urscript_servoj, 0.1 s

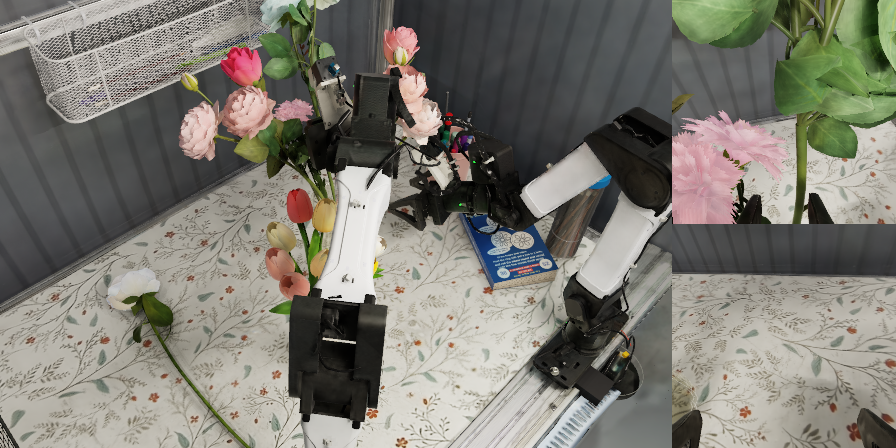R joints -7 88 24 40 -23 -2, 387 -280 109, 88 30 -37, 27 -95 -14, 93. L joints -52 128 132 -33 -33 -17, 448 -119 317, 88 -25 -40, -27 -96 1, 27. Camera -115 385 891, 50 -48 -72, -69 -72 0
servoj([-0.1200, 1.5285, 0.4270, 0.6909, -0.4025, -0.0272]) # right
rq_move(0) # right
servoj([-0.9100, 2.2258, 2.3092, -0.5809, -0.5761, -0.2987]) # left
rq_move(181) # left

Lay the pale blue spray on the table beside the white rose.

servoj([-0.8979, 2.3241, 2.3874, -0.5925, -0.5519, -0.2791]) # left
rq_move(180) # left
